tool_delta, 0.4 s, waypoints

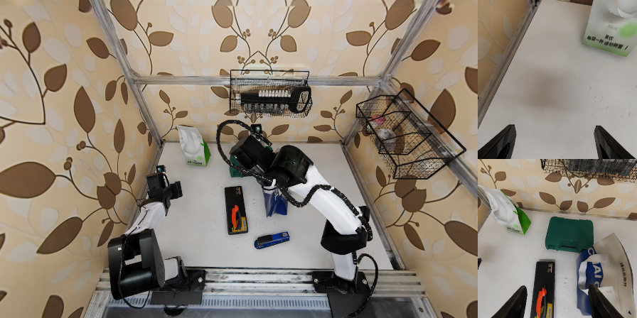R 45 501 417, -11 61 78, 99 2 13, 60. L -321 769 468, -16 69 71, 98 0 22, 80. Camera 888, 0 77 64, 100 1 0

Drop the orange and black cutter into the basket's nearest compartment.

R390449555499460496508 L505504502498503501499
